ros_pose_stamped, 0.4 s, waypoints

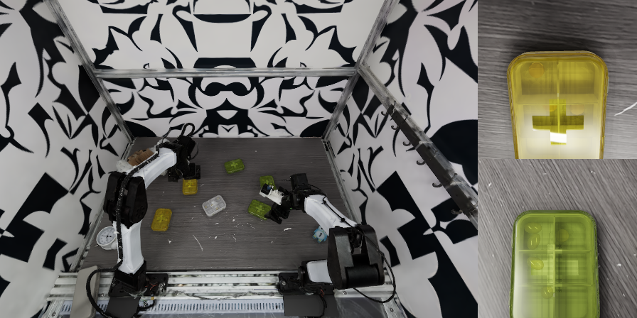R 275 -195 79, 26 53 -81, 90 -44 1, 90. L 416 181 80, 15 3 -99, 11 -99 -1, 89. Camera -117 -53 893, 62 -1 -78, -1 -100 0
right_pose: {position: {x: 0.2754, y: -0.1949, z: 0.0793}, orientation: {x: -0.805, y: -0.505, z: -0.266, w: 0.161}}
right_gripper: {position: 0.0897}
left_pose: {position: {x: 0.4161, y: 0.1811, z: 0.0801}, orientation: {x: -0.996, y: -0.055, z: -0.075, w: 0.009}}
left_gripper: {position: 0.0893}

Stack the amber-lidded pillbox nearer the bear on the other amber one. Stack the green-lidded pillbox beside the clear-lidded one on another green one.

right_pose: {position: {x: 0.2938, y: -0.1586, z: 0.0322}, orientation: {x: -0.806, y: -0.503, z: -0.262, w: 0.169}}
right_gripper: {position: 0.0906}
left_pose: {position: {x: 0.4245, y: 0.1792, z: 0.0311}, orientation: {x: -0.995, y: -0.060, z: -0.078, w: 0.011}}
left_gripper: {position: 0.0904}
